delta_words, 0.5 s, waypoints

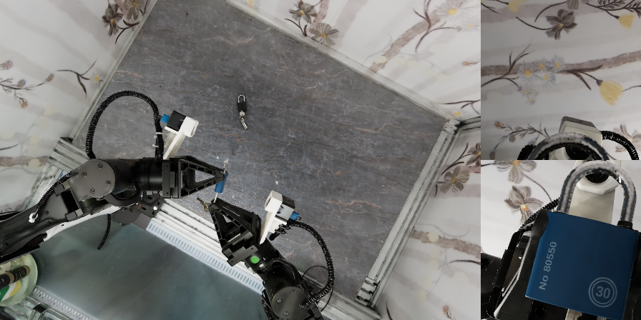R -38 492 -63, -64 -20 74, 11 93 35, 17. L -35 484 -5, 100 -4 -2, -4 -99 -13, 37. Camera 920, 1 100 5, 100 -1 0

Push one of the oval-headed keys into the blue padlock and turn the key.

R right 3 down 4 tipnear 1 cw 1 tipright 4 close 17 L right 2 down 6 near 5 cw 2 tipleft 2 close 12
